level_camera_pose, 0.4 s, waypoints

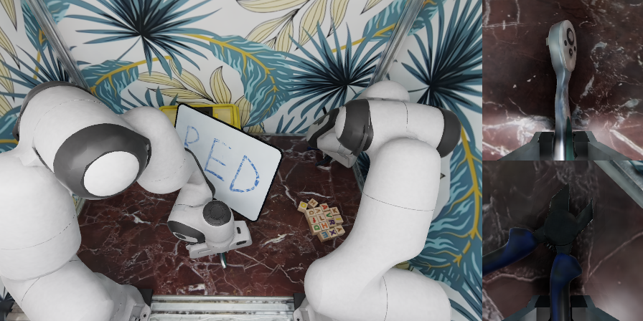R 400 862 694, 0 100 0, 69 0 -72, 13. L -53 855 285, -1 100 0, 97 1 23, 15. Camera 882, 1 79 62, 100 -2 0
R600715423500600500569500428013 L487714321499600500597501523015

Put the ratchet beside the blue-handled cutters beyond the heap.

R600716424500600500569500428037 L487715321500600500597500524043
